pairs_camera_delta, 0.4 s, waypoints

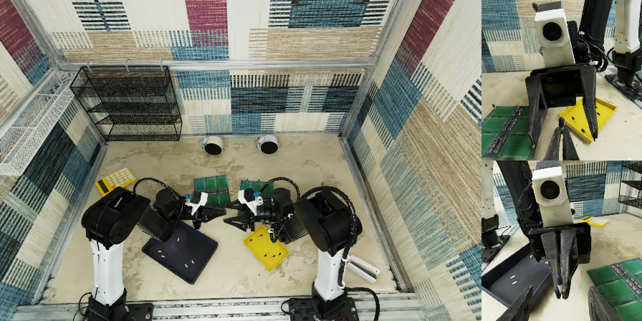R -40 175 848, -100 0 8, 6 -70 71, 55. L -63 174 850, 100 2 -5, -5 79 -62, 3. Camera 884, -1 -63 -77

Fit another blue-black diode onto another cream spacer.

R: position x=+1 y=-24 z=-32 rotation rx=+3.4 ry=+16.5 rz=-5.4 grip=+1 | L: position x=+0 y=+4 z=+4 rotation rx=-2.2 ry=-0.9 rz=+0.8 grip=-3
